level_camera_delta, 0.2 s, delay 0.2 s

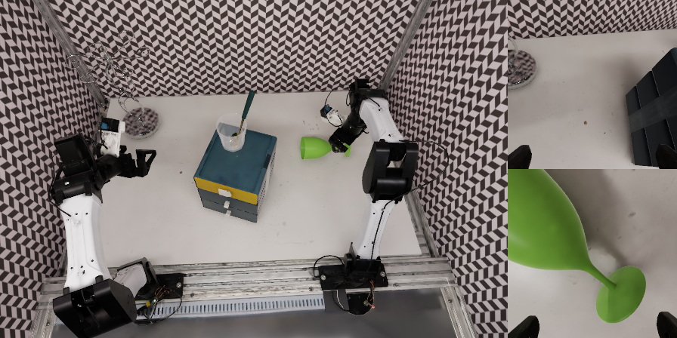R 312 869 611, -3 99 13, 67 -8 74, 94. L -315 709 459, 36 54 77, 93 -21 -29, 94. Camera 971, 0 87 50, 100 0 0

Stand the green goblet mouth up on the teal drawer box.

R478486496499448474501 L500500500500500500501
